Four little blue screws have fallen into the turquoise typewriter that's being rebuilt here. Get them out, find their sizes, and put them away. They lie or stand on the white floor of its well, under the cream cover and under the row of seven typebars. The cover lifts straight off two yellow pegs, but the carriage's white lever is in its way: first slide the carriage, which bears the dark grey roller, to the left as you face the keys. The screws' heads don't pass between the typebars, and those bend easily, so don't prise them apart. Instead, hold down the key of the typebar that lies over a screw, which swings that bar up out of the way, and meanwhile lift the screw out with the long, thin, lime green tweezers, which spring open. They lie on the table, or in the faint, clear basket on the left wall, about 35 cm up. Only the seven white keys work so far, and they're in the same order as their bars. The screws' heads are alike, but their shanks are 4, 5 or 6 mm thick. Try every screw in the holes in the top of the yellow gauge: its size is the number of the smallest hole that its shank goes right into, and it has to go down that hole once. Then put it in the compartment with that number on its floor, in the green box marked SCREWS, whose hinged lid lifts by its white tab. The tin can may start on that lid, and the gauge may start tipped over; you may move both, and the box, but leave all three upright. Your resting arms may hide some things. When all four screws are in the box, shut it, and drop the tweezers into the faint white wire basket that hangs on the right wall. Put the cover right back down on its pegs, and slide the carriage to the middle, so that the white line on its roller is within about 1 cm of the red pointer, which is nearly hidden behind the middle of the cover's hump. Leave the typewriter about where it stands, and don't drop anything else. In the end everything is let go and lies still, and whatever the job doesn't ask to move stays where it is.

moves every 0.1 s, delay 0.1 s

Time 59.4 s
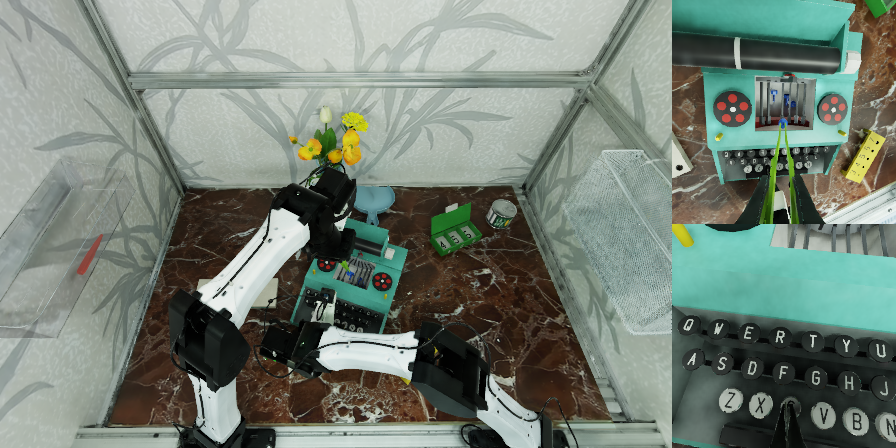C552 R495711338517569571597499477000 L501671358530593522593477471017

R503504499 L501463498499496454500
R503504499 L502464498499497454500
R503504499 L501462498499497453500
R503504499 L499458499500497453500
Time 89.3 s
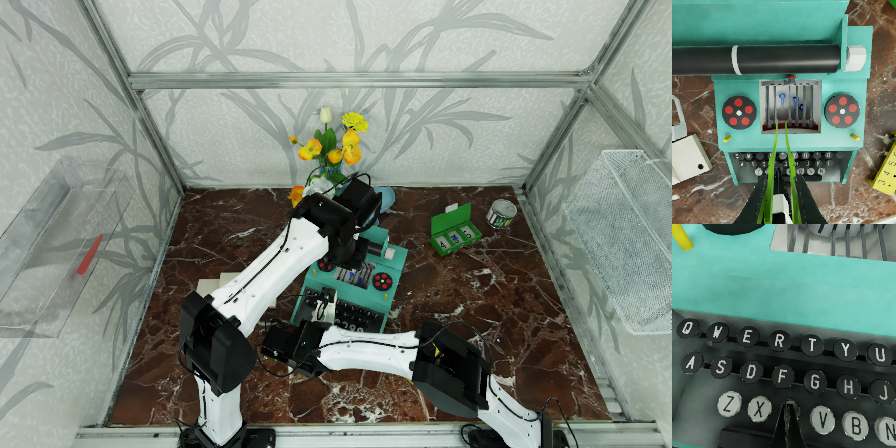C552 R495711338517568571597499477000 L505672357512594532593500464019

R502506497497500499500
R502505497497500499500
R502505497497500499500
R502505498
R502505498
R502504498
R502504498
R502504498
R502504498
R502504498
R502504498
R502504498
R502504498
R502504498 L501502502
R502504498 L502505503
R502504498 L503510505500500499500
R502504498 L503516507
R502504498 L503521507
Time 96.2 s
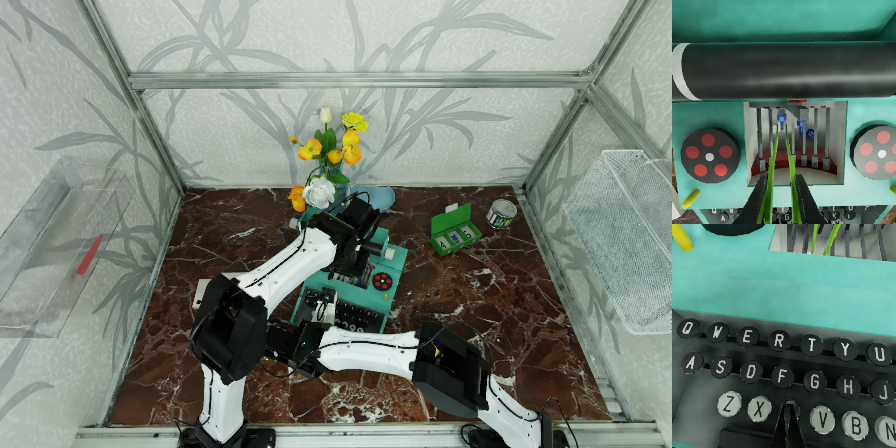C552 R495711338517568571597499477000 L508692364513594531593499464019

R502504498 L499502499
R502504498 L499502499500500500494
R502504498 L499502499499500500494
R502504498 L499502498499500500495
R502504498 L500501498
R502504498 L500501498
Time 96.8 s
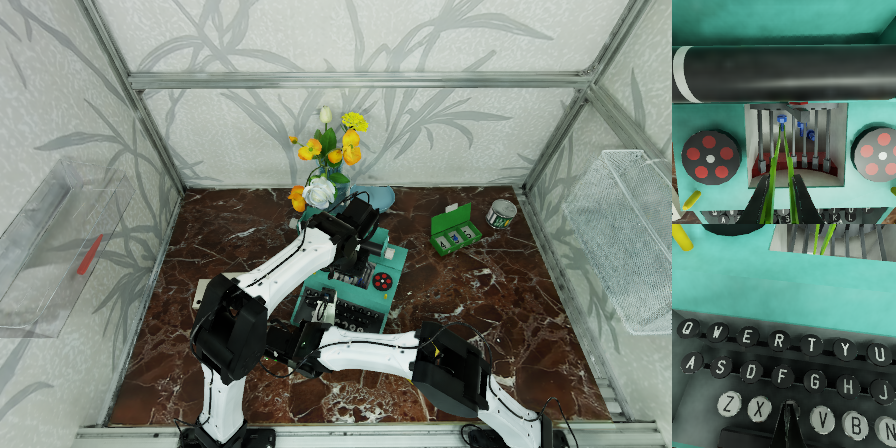C552 R495711338517568571597499477000 L507692364513594532593499464017

R502504498 L500501498
R502504498 L500501498499500500506
R502504498 L500501498
R502504498 L500501498
R502504498 L500501498
R502504498 L500501498
R502504498 L500501498
R502504498 L500501498
R502504498 L500501498
R502504498 L500501498
R502504498 L499501498
R502504498 L500501498
R502504498 L500501498
R502504498 L500501498
R502504498 L499500497
R502504498 L499498497
R502504498 L499494495501500500500
R502504498 L498491494
R502504498 L498487492502500500500
R502504498 L497483493503499500500
R502504498 L497478493
R502504498 L496473492
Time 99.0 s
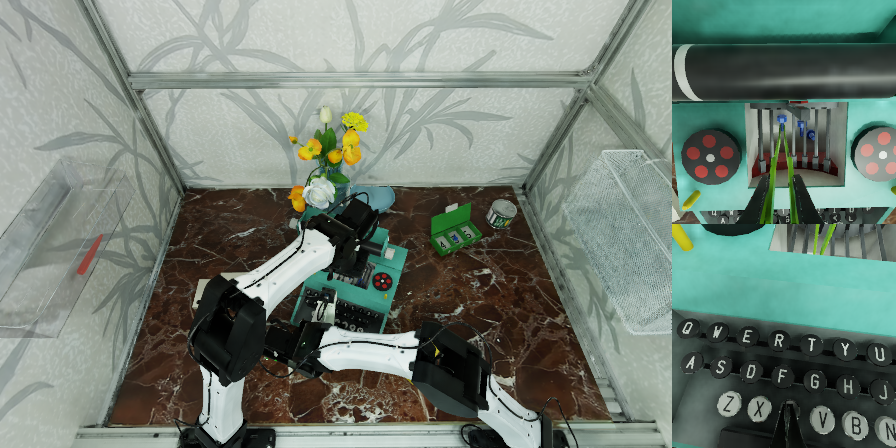C552 R495711338517568571597499477000 L507692364514594532593498465017

R502504498 L497468493
R502504498 L497463493
R502504498 L498458496504500499500
R502504498 L501454501506500498500
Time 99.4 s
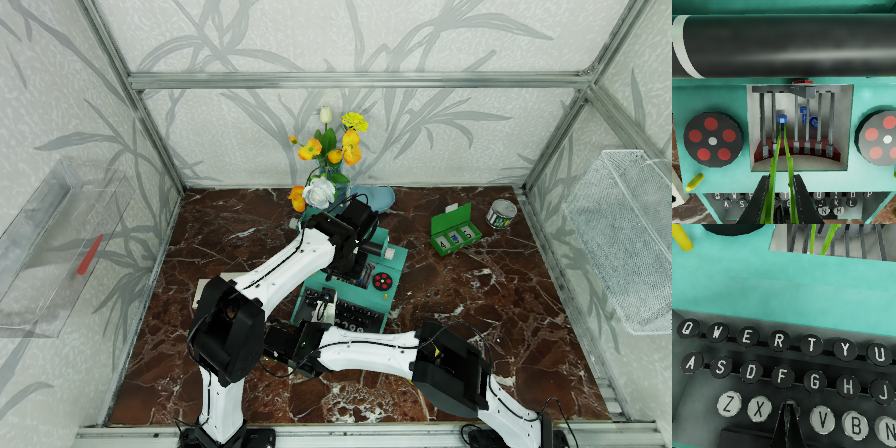C552 R495711338517568571597499477000 L505692361511596528594500465017

R502504498 L502447502508500497500
R502504498 L501442500508500497500
R502504498 L503435500509503495500
R502504498 L505429500509506492500
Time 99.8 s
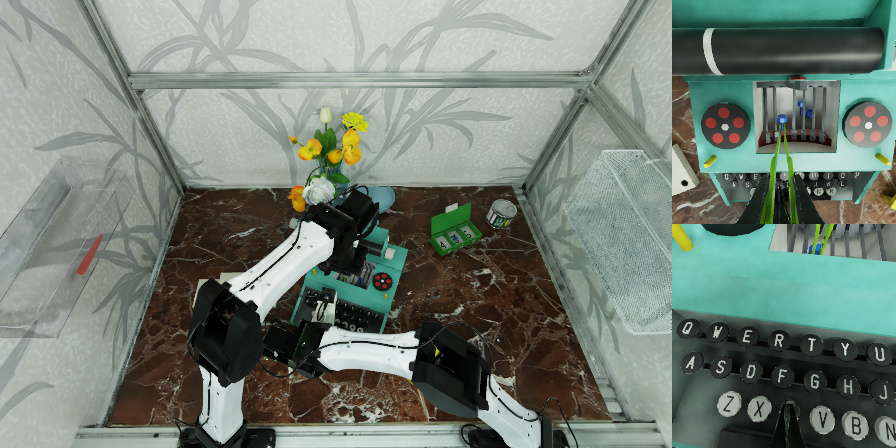C552 R495711338517568571597499477000 L505684360511596527593499465017

R502504498 L511425519513514482500
R502504498 L515425537515522475500
R503497498 L512427550520526470500
R504490498498500498500 L511430556524528469500
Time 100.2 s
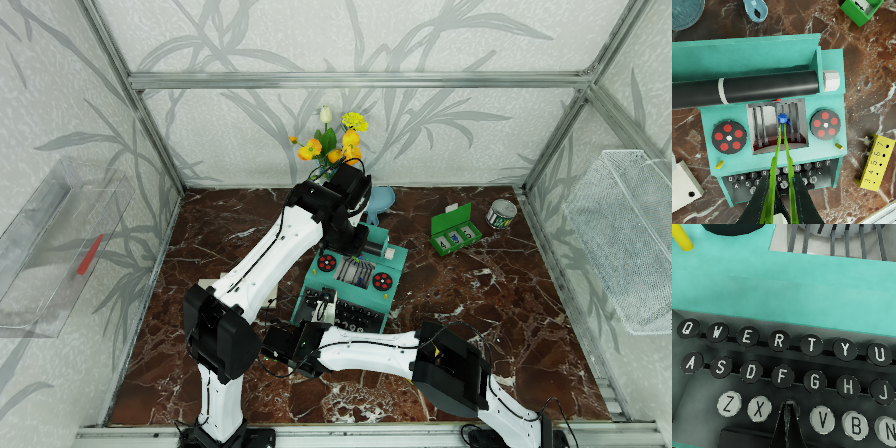C552 R495711338517568571597499477000 L509667366531590530588486454017

R500475499499498500500 L508433546529529471500
R495459501501496503500 L508426541535529472500
R485437506508489513500 L499415530542527474500
R475415511515482524500 L492408522548524477500
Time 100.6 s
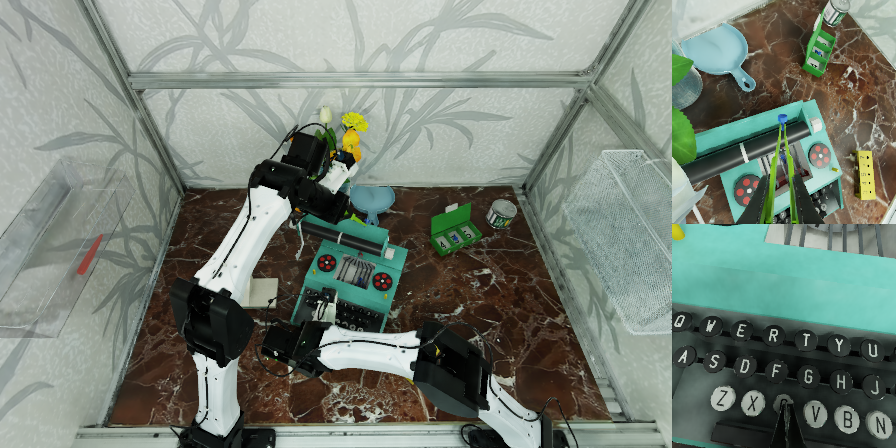C552 R496711337518571568598496479000 L507656381560573534570473434017

R468393516523478534500 L482404507553520482500
R459378522528477542500 L475395495559517485500
R455373524530477545500 L471393483563514490500
R457374522531477545500 L467397477565511494500
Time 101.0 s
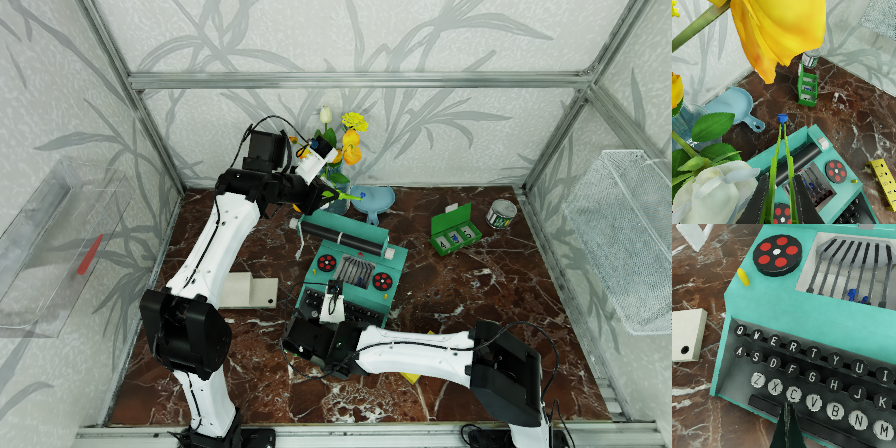C552 R494696336489568573599516501000 L499644385576549543555487418017

R461373519531477545500 L465410469564508501500
R465369516530477546500 L464422464563505505500
R469363514530478547500 L464434459562503510500
R473358511530478549500 L464442455561501514500
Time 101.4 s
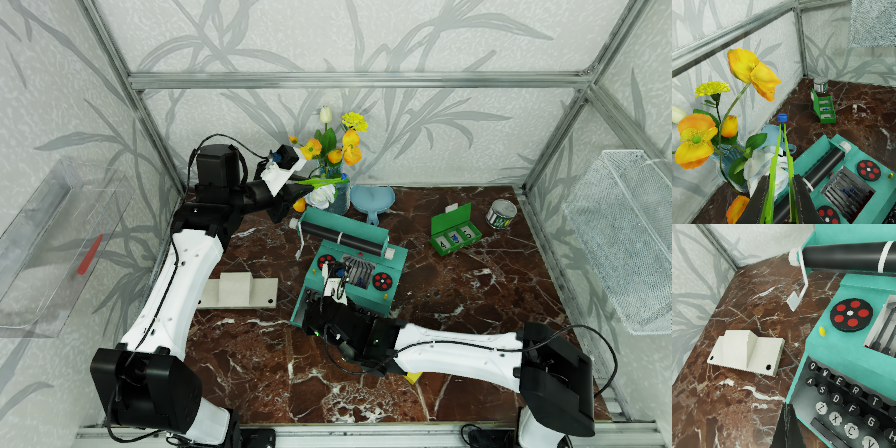C552 R485678340452548573586543528000 L486631377579526555550524417017

R478361509530479547531 L464451451560500518500
R483365507529481545531 L465459449559499521500
R487385508524488536520 L467470447557499525500
R489405510519495528500 L470478446555498527500
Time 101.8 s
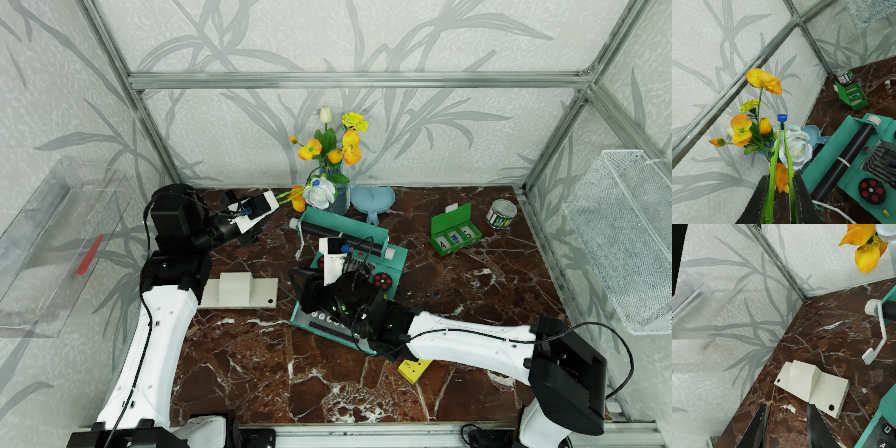C552 R478659345426519565560561551030 L473629363576512565544563437017

R491421508515500521500 L472489445552498530500
R494430508513503518500 L474497445550498532500
R502434507512504516500 L477501450545497532500
R505435506512505516500 L480504454541497531500
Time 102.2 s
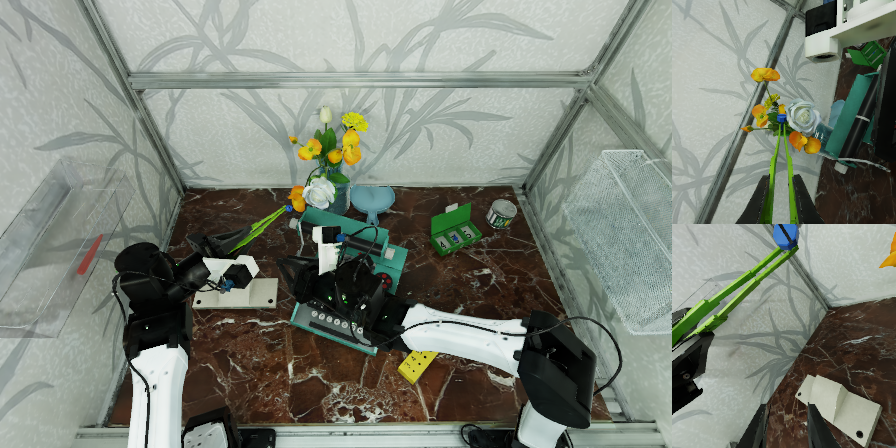C552 R473653346421510560552564557030 L460635348570504571528591468017

R507435505512506516500 L488499466532498526500
R508436506512506516500 L493494475525499520500
R508436506512506516500 L500484485519500515500
R507436506512506515500 L502483490514500510500
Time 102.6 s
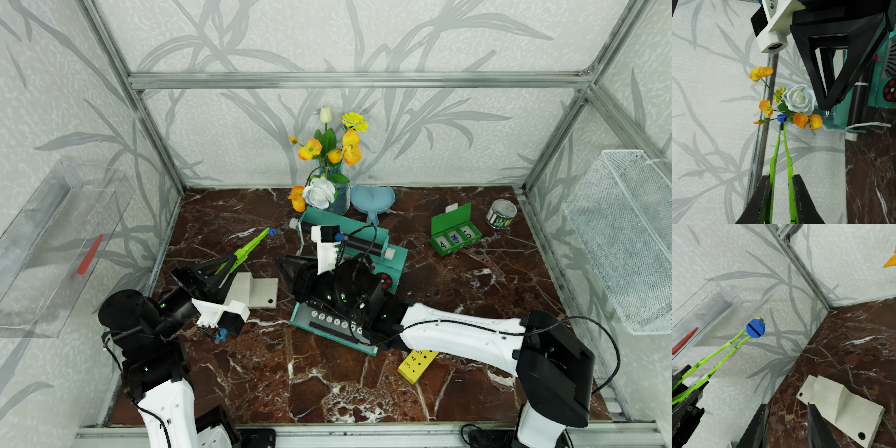C552 R472652347420510560551564558030 L454641339568500574510599491017

R508441505511506514500 L503480493511500508500
R508452503509505512500 L503481494510499507500
R508467500506504509500 L502481495509498506500
R506476499504502506500 L501481496509498505500
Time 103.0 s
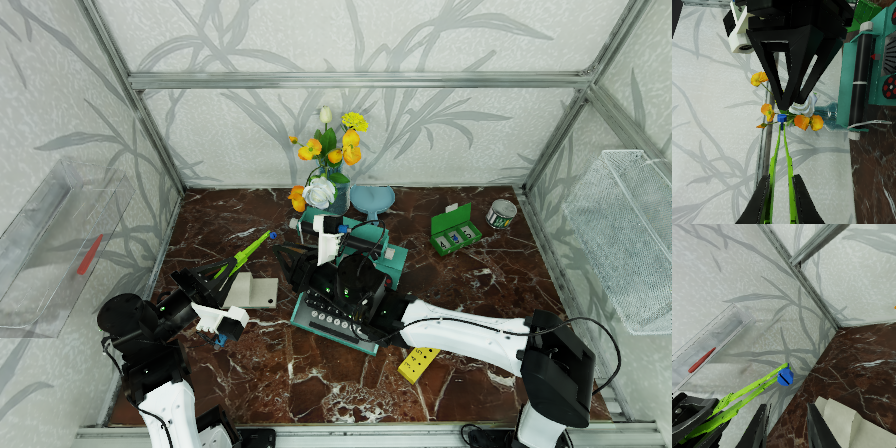C552 R473642348422498563548563561030 L455641338569500572507600494017

R504484498502501504500 L501483497508498504500
R502492498 L500485499506498503500
L499489500503498502500
R499503499 L499493501
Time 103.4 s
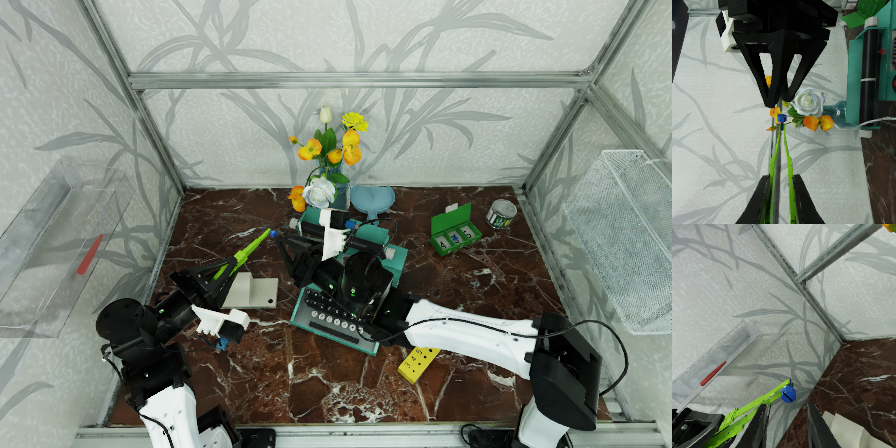C552 R475636348424492565546564562030 L456638336569498572502600501017

R499504500 L498498502
R499504500 L498502502
R499504500 L499503501
R498504499 L499503501
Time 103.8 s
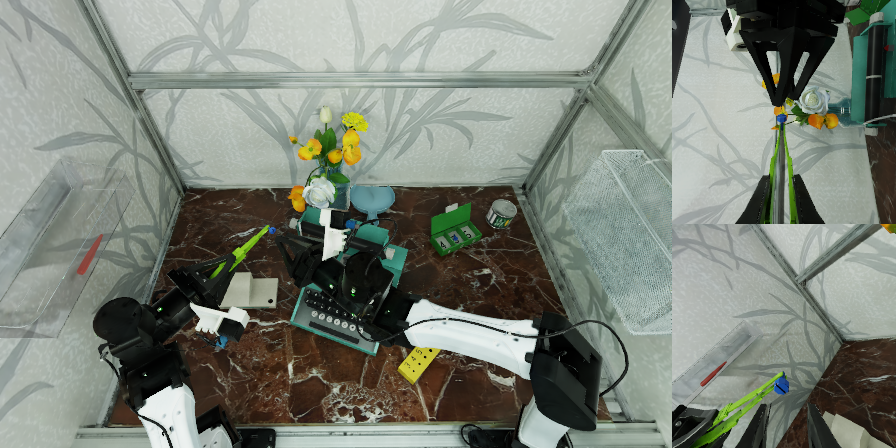C552 R475636348424492565546564562030 L455636337568497573502600502017

R498504499
R499503500
R499503500
R499503500
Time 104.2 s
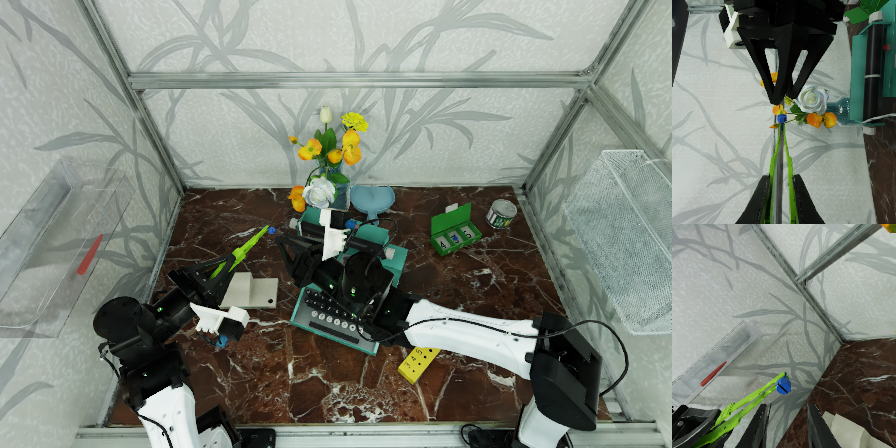C552 R475636348424492565546564562030 L455636337568498574502600501017

R499503500
R500502501
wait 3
R497500501
R494500503
R490498506
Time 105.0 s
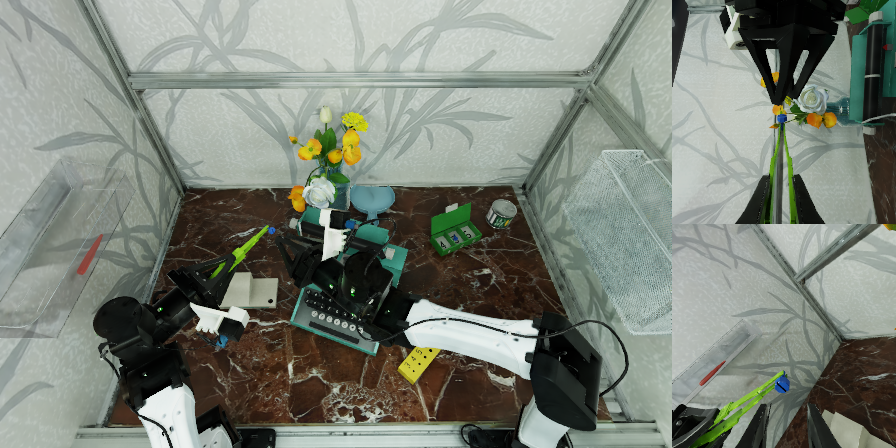C552 R474636349424493565546564561030 L455636337568498574502600501017

R486500509
R484508510
R484514510498500497500
R487516509498500496500
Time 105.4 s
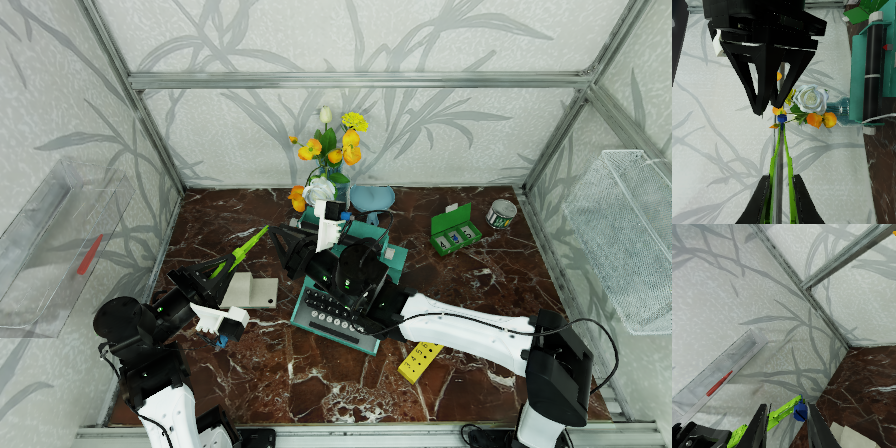C552 R471631350424490565544564562030 L455636337568498574502600501017

R490515507498500497500
R493513504499500497500
R494513503
R495513503
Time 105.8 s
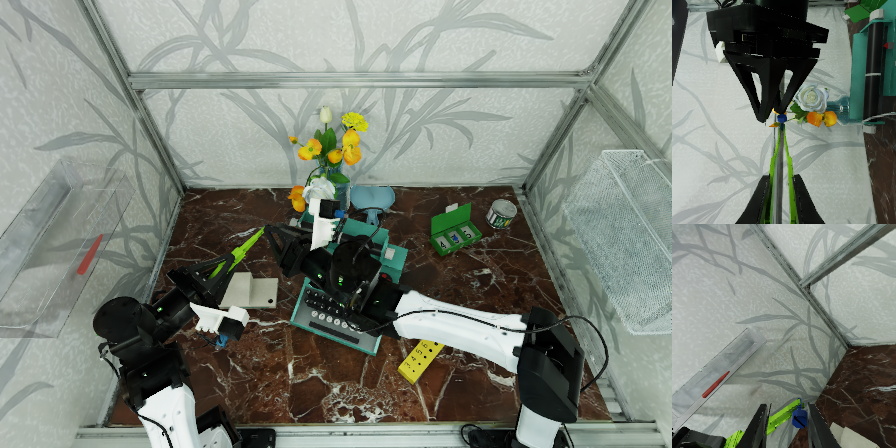C552 R470632351424491565545564562030 L455636337567498574502600502017

R495513503
R495513503
R495513502
R496512501 L502500499
R497511501 L502499498
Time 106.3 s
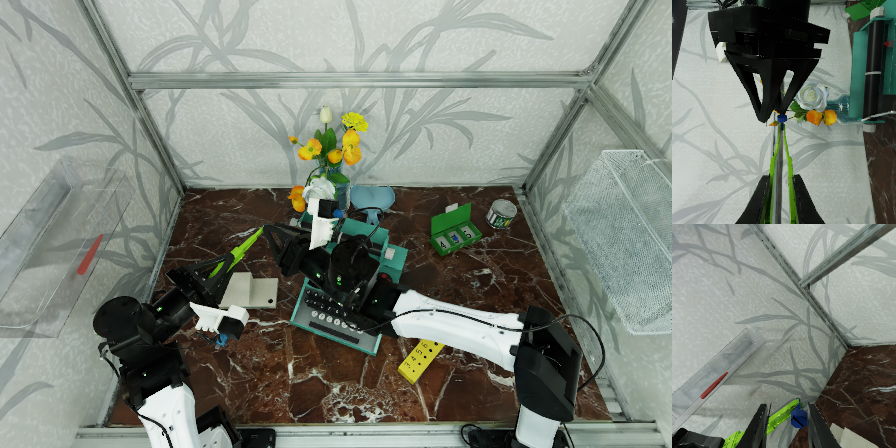C552 R469633352424491565545564562030 L454637337567498574502600501017

R499505500 L502499499
R501497499
R502495498
R502495498
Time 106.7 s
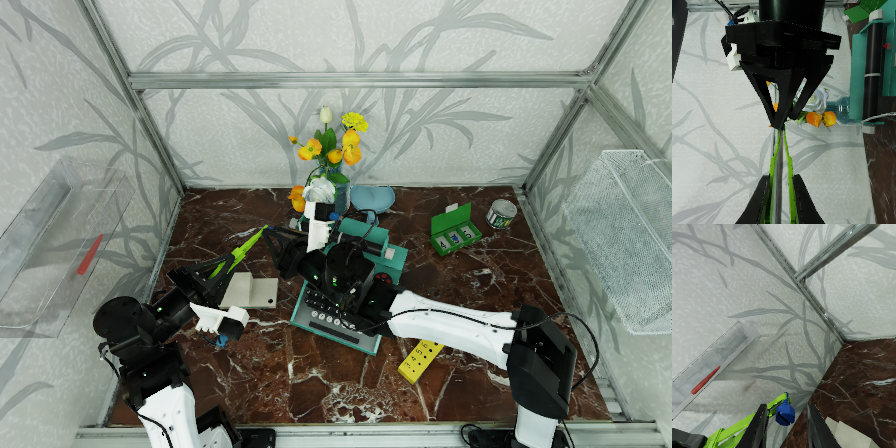C552 R468636353424494565547564561030 L455636337567498574502600501017

R502495499
R502496499
R502496499
R502496498
R502496499
R502496499
R502495500
R502495500
R502495500
R502495500
R502495500
R501495500
R501497500
hold
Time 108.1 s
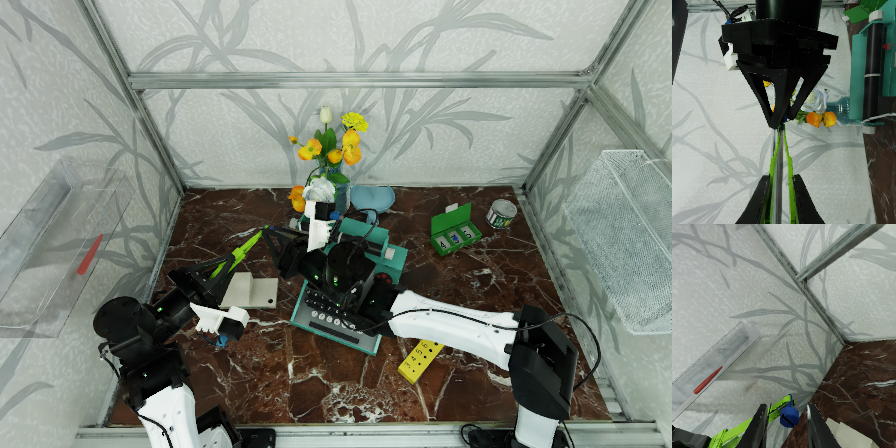C552 R468635352424493564547564562030 L455637337567498574502600501017

hold
hold
R500499501499500499477
R500499501499500500477
R500499501499500500489
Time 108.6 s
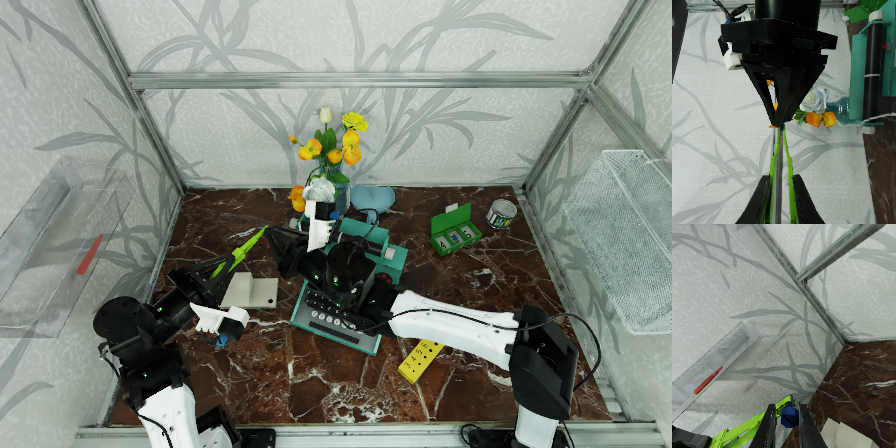C552 R468636352424494565547564561015 L455637337567498574502600501017

R500498500
R500498500
R500498500
R500498500
R500498500
R500498500
R500498500
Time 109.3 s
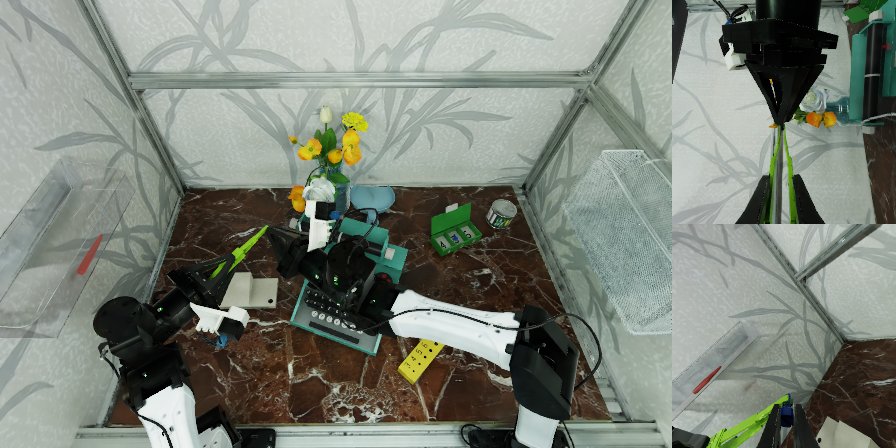C552 R468636353424494565547564561011 L455637337567498574502600501017

R500498500
hold
hold
hold
L500500500500500500514
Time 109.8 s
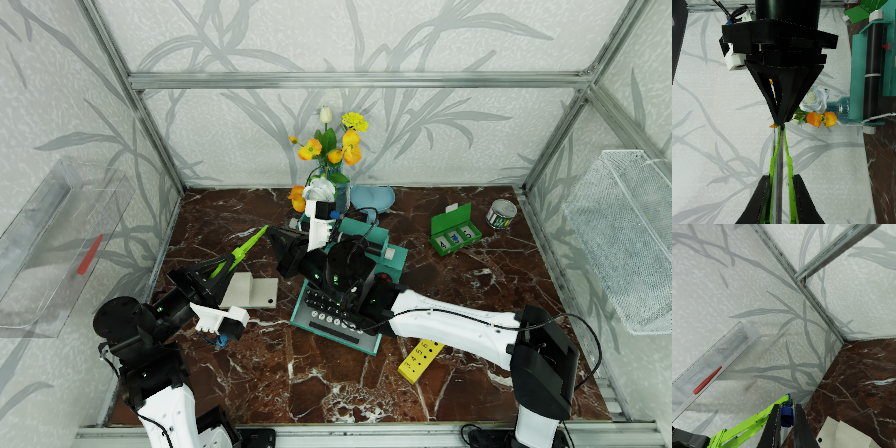C552 R468636353424494565547564561011 L455636337567498574502600501017

hold
L499500500500500500496
L499501500500500500488
L499500500500500500493
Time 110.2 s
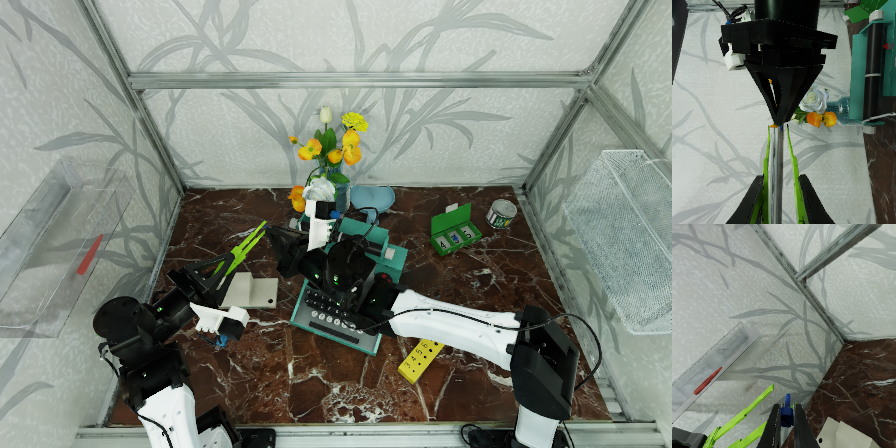C552 R468635353424494565547564561011 L455636337567498574502600501022

hold
hold
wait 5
R504501496
R508502493500499499490
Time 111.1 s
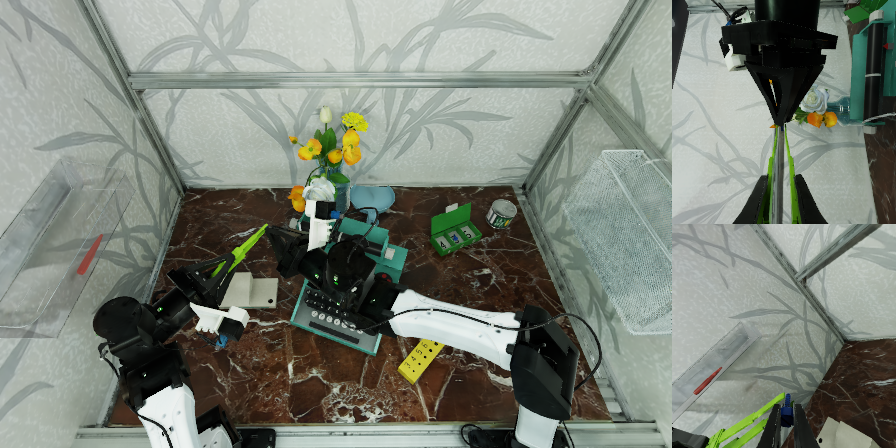C552 R468635353424494565547564561011 L455636337568498574502600502019

R521515484498497492490
R531530477495496485490
R545550471490493473490 L501507506493493496500
R553566470486490464490 L502513511486485492500
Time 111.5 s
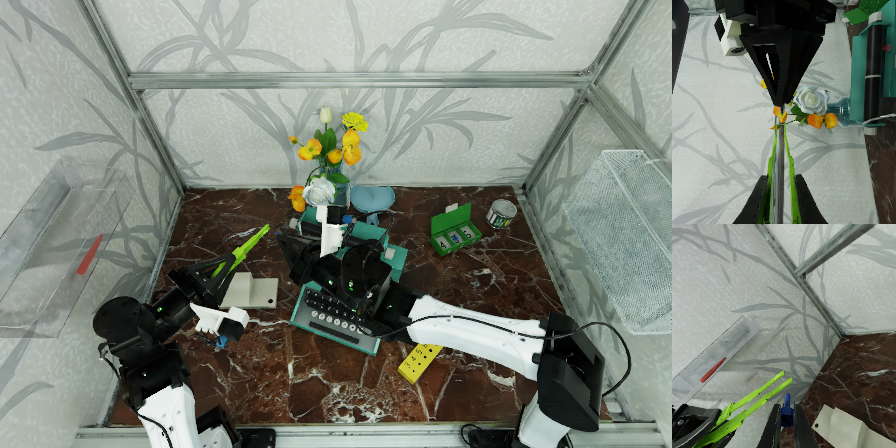C552 R476636347422499562548563561011 L455636337568498573502600501019

R558580470483489457490 L512518513478479489500
R560589468481488454490 L519522513471473487500
R561596464480487451490 L520526515467469485500
R564599461479486450490 L514530518464464484500
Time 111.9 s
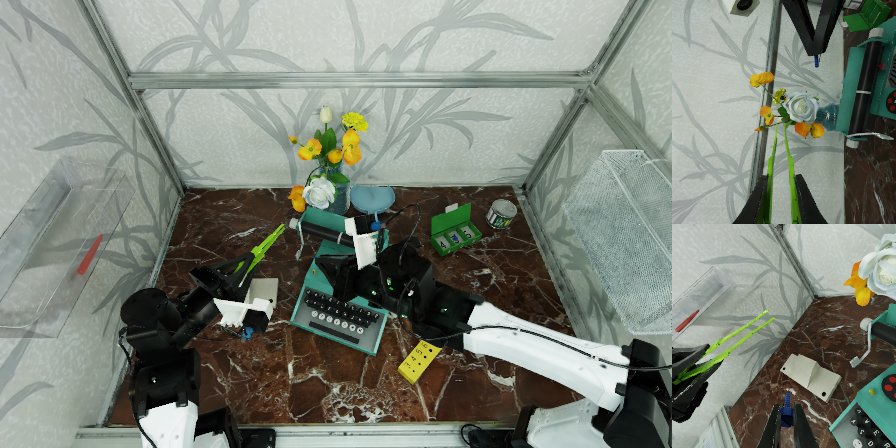C552 R494646340422530555561553559011 L466638338562505578512598485019

R567598460479486450490 L506536522462460485500
R571594458479486451490 L503534523462458486500
R573590457479486451490 L505531521464458487500
R576586456479486452490 L508526516466460487500
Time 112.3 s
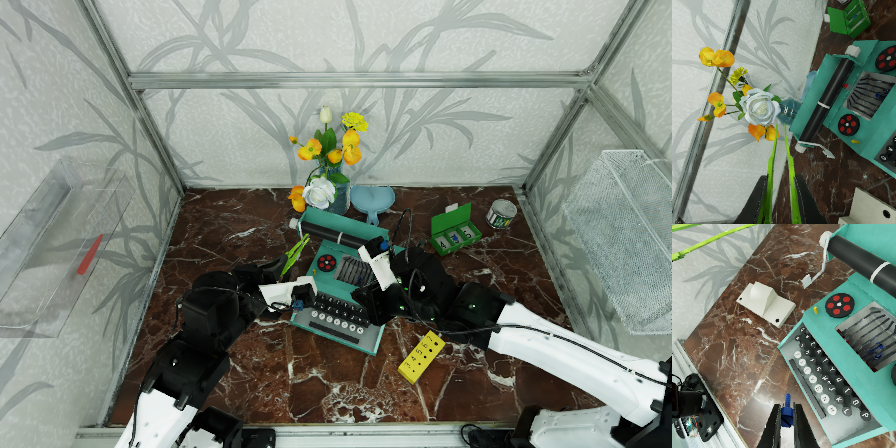C552 R512666331437567539573535559011 L478647342546531583530583453019

R577581456479486453490 L511523513468462486500
R579578456479486453490 L513521510469464486500
R577575458480487454490 L517519507469466485500
R575574461480487455490 L521520504468468485500
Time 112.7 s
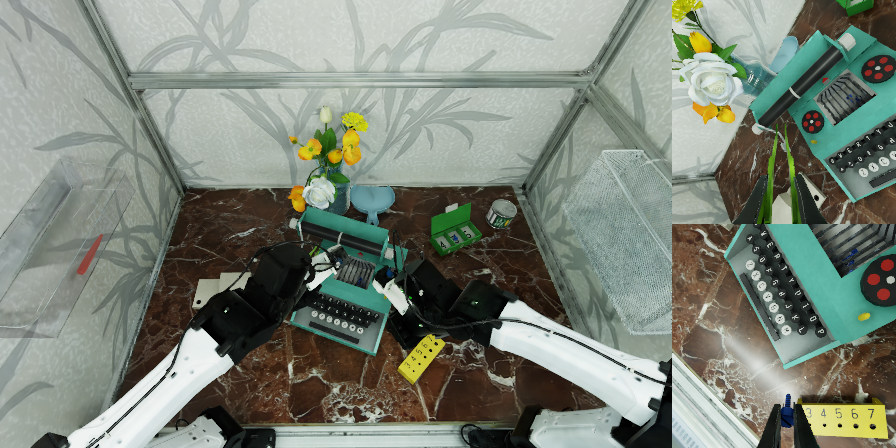C552 R530684321464591521576516563011 L488655347525557578554558439019

R557566470484491466490 L523522502468469485500
R540555479489494477490 L524524500467471486500
R525540486493496485490 L526524498466472486500
R518530490495498489490 L530523497465473486500
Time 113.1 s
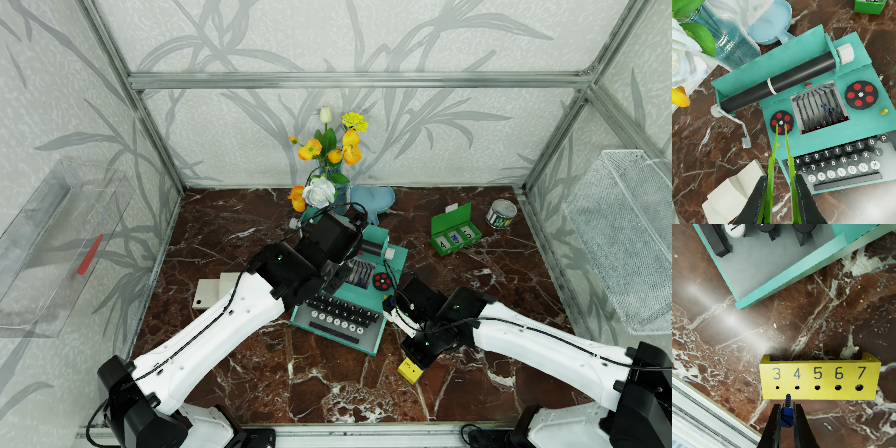C552 R543700314488599507573504568011 L498660352515577562578530445019

R514522492495498491490 L530523497467476487500
R514519491495499491490 L528524497469478488500
R515517491495499491490 L516524496479486493500
R515517490495499491490 L506523496488492497500
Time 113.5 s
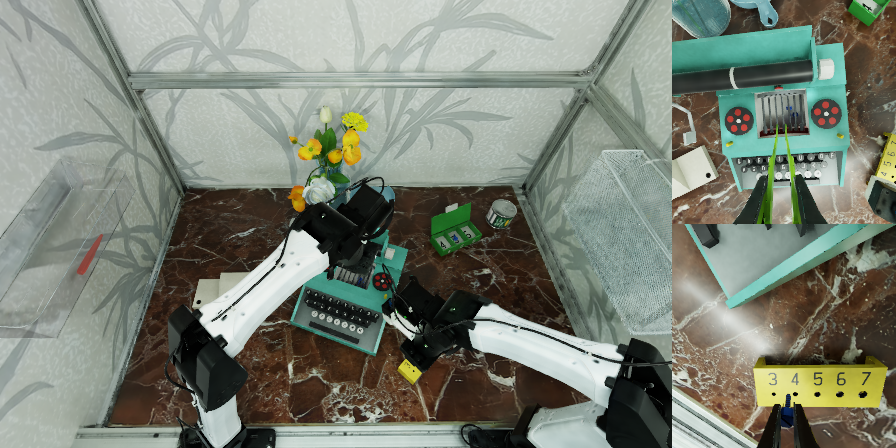C552 R543702315489599507573503569011 L510665355515590542591503459019

R516517490495499491490 L497518495493496500500
R516517489494499491490 L495515497496498501500
R514514490495499492490 L496511498497499501500
R510508493497499494490 L496509499
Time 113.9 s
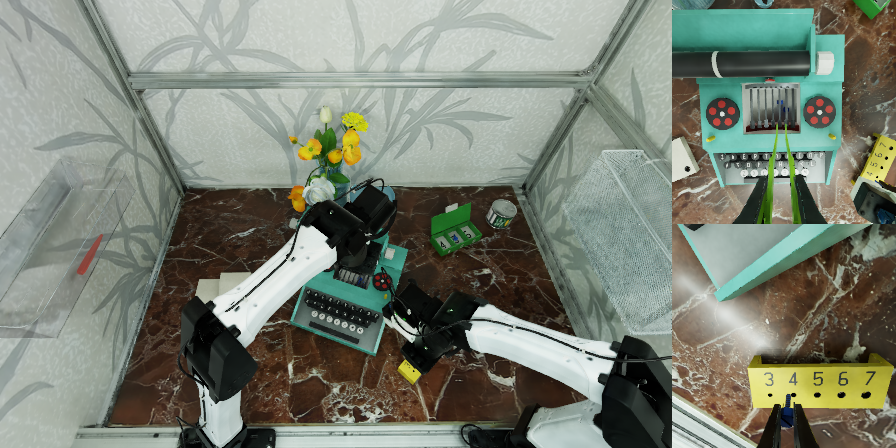C552 R545705313492600505573502569011 L511670354515592536593499464019

R506502496498500497490 L497506499
R504501497 L497506499
R502500498 L497506499
L497506499
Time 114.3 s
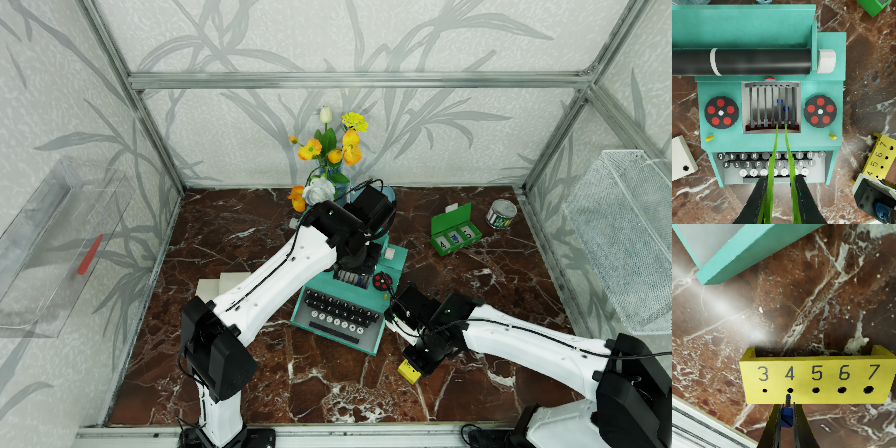C552 R547706312496600503572501569011 L511670354515592535593498464019

L497505499
L498503499
hold
hold
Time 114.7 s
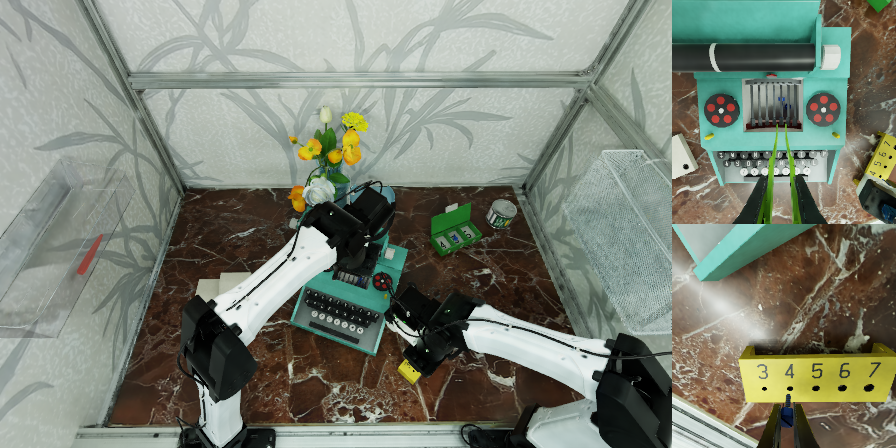C552 R547706312496600503572501569011 L511671354514593534594499465019

hold
R500502501
R501503501
R501503501
R500502501
hold
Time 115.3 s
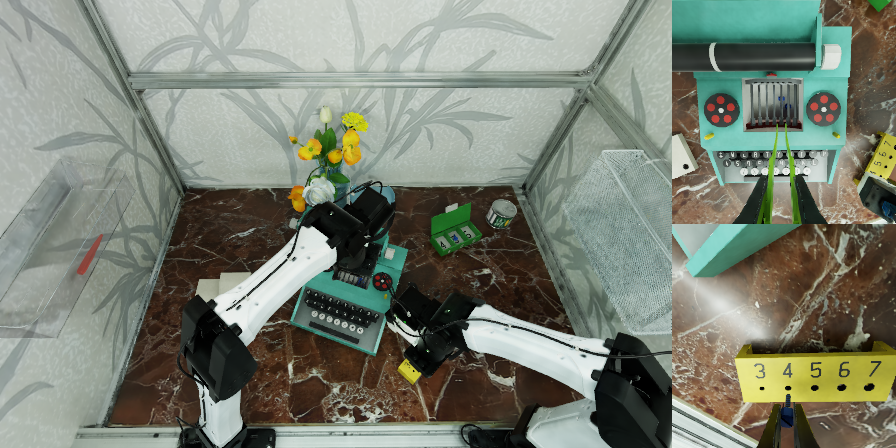C552 R548707312497600502573501569011 L511671354514593534594499465019

hold
hold
R499501501
R498501501
hold
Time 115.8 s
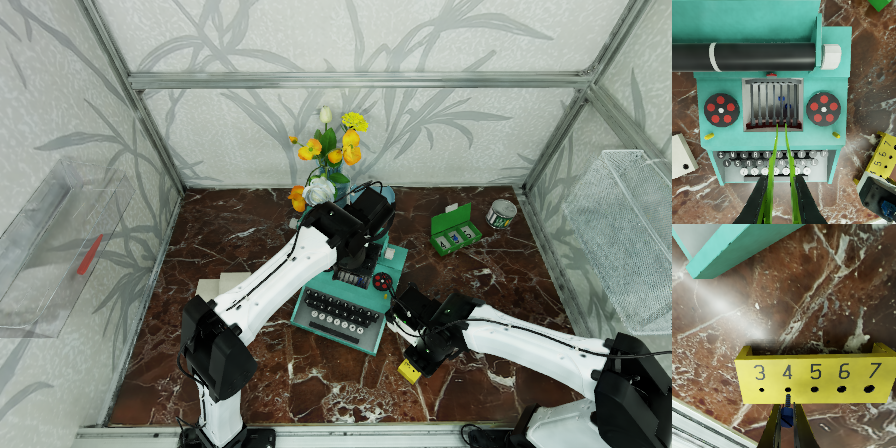C552 R547707312497600503573501569011 L511671354514593534594499465019

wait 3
R500500500
R500501500499500499490
R500503500
R501505499498500498490
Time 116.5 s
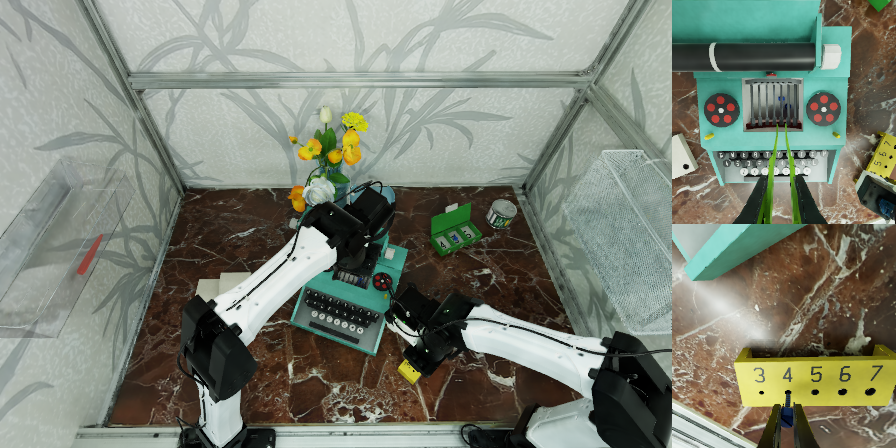C552 R547708312497600502573501569011 L511671354514593534594499465019

R501504500498500498490
R501504499
R500503500
R500501501499500499490
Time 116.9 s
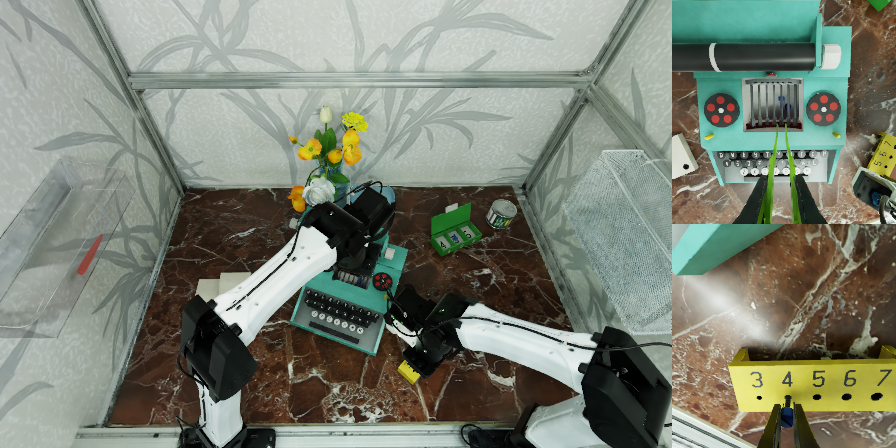C552 R548709312499600500573500569011 L511671354514593534594499465019

hold
hold
R499498501
R499498501
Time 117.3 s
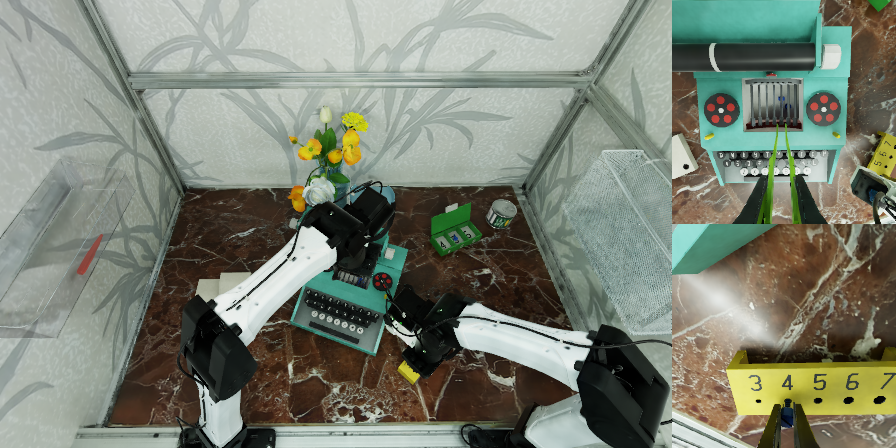C552 R548710312500600499573500569011 L511671354514593534594499465019

R499498501
R499498501
R499498501
R499498501
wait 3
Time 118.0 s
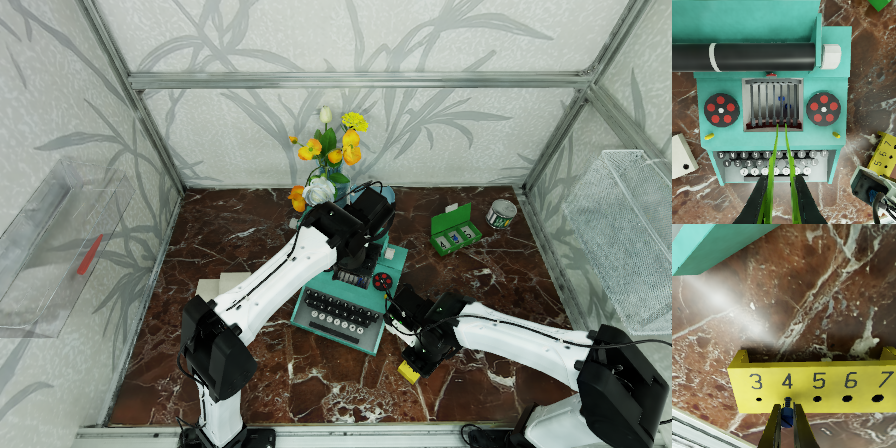C552 R548710312500600499573500569011 L511671354514593534594499465019

hold
R499502501
R499504501
R499506501
R499508501
R499509500
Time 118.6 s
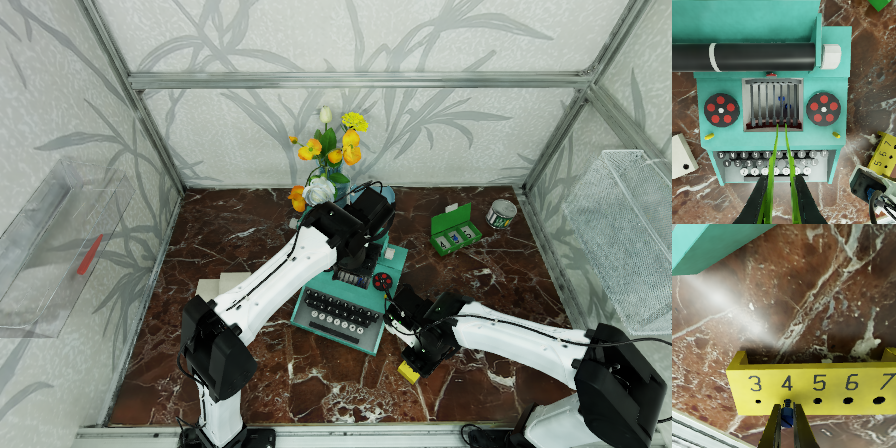C552 R548710312501600499573500569011 L511671354514593534594499465019

R500509499
R501508499
R501507499
R501506499
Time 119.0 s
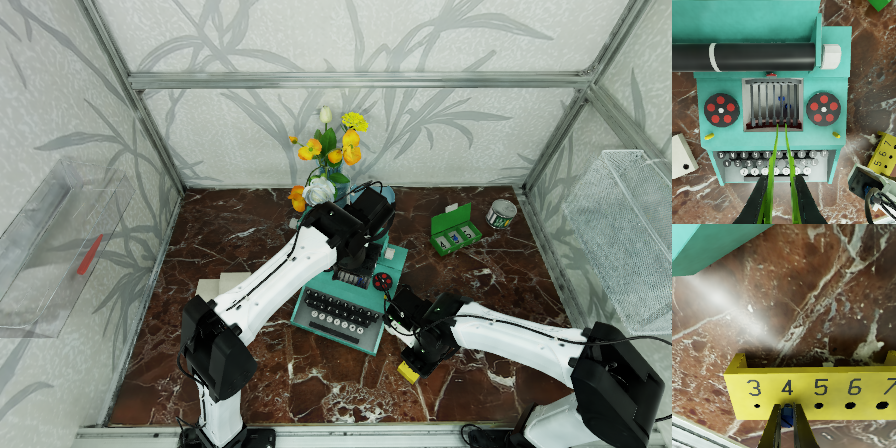C552 R548711312501600499573500569011 L511671354514593534594499465019

R501505499
R501503499
R502499498
R502492498499500499490
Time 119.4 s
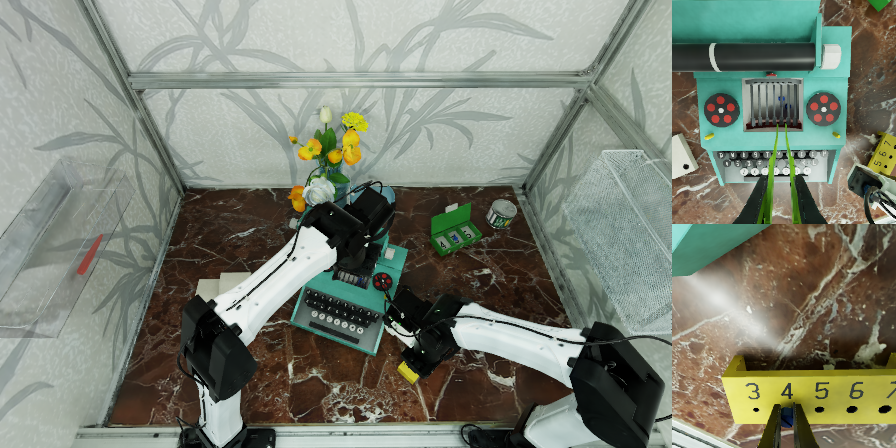C552 R548712312500600499573500569011 L511671354514593534594499465019

R503486497
R502477498
R501470499
R505468515505502503490
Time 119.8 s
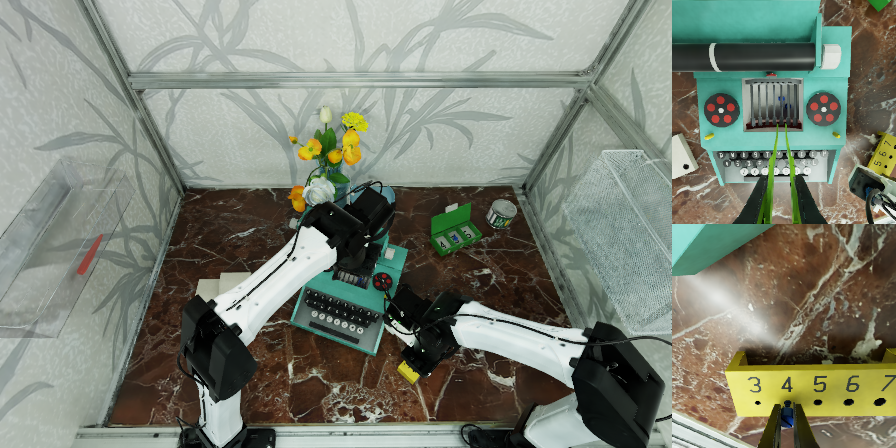C552 R547709312501600498573500569011 L511671354514593534594499465019

R509469530510504505490
R517475552515509507490
R520480566518511508490
R521483577522512509490
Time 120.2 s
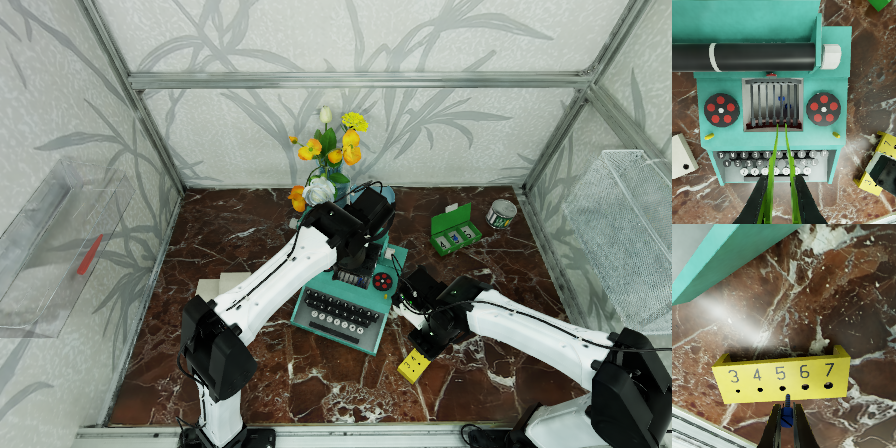C552 R552703322496600506578499562011 L511671354514593534594499465019

R520482582524512510490
R518482584525512510490
R517482586525512510490
R517484587525513509490
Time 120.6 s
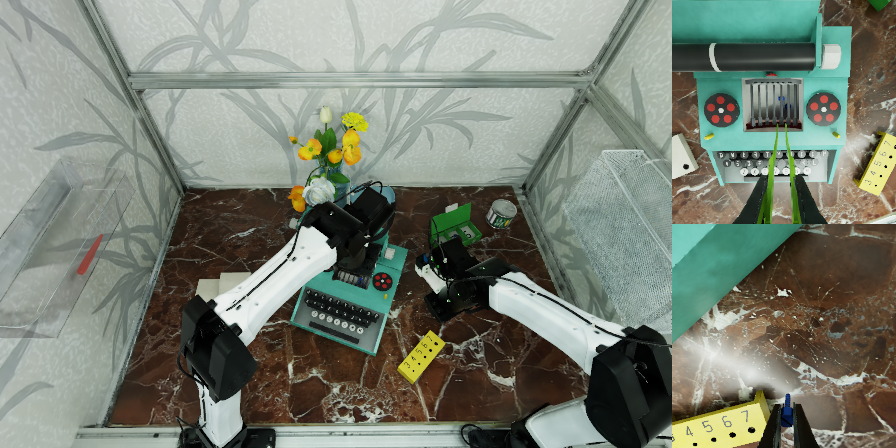C552 R561700345491596526588496547011 L511671354514593534594499465019

R518483587526513509490
R518480588526513510490
R519478589527514510490
R519477590527514510490
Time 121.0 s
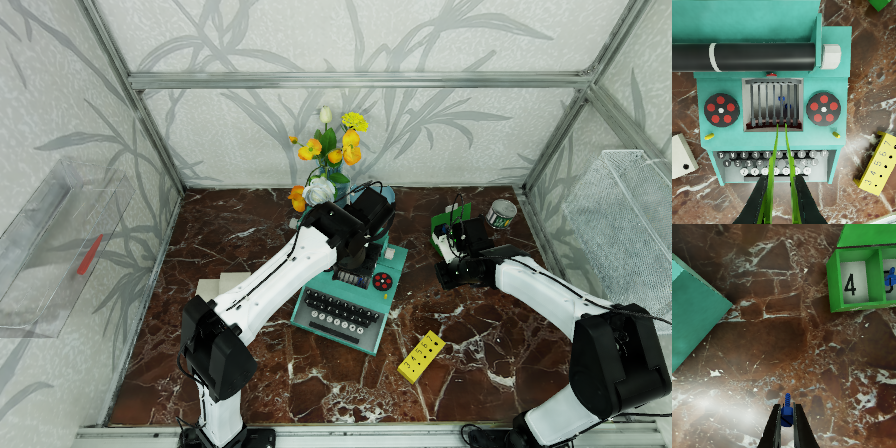C552 R570700368491589545595494531011 L511671354514593534594499465019

R518476589528514511490
R515486576524512510490
R511494563521510509490
R503499540514506507490
